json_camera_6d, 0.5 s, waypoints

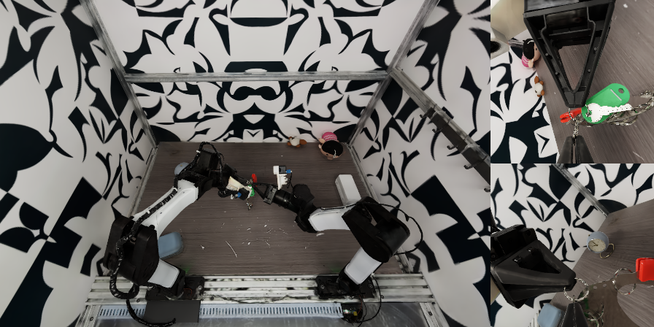R 39 86 806, -87 -39 30, 31 3 95, 1. L -8 67 809, 75 9 66, -34 90 26, 1. Camera 885, 1 -62 -78
{"right": {"position": [0.039, 0.086, 0.806], "rotation": [0.374, -0.923, -0.096, 0.311, 0.027, 0.950], "gripper": 0.001}, "left": {"position": [-0.008, 0.067, 0.809], "rotation": [0.570, 0.422, -0.705, -0.344, 0.902, 0.262], "gripper": 0.001}}

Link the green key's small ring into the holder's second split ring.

{"right": {"position": [0.041, 0.086, 0.807], "rotation": [0.370, -0.924, -0.094, 0.307, 0.026, 0.951], "gripper": 0.000}, "left": {"position": [-0.011, 0.063, 0.811], "rotation": [0.593, 0.419, -0.688, -0.334, 0.905, 0.263], "gripper": 0.000}}
